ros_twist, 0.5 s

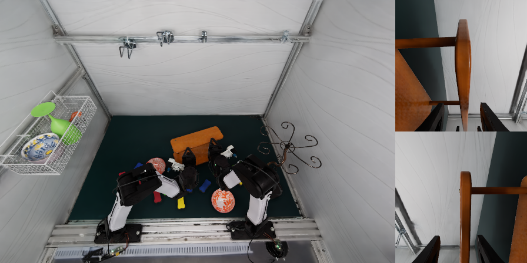R 402 -142 149, 99 11 1, 1 0 -100, 43. L 350 -9 138, 100 8 -1, 1 -1 100, 43. Camera -131 -45 879, 64 -2 -76, -2 -100 1

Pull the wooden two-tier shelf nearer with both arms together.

right_twist: {linear: {x: 0.029, y: 0.004, z: -0.004}, angular: {x: 0.00, y: 0.00, z: 0.00}}
right_gripper: {position: 0.042}
left_twist: {linear: {x: 0.028, y: 0.004, z: -0.003}, angular: {x: 0.00, y: 0.00, z: 0.00}}
left_gripper: {position: 0.042}
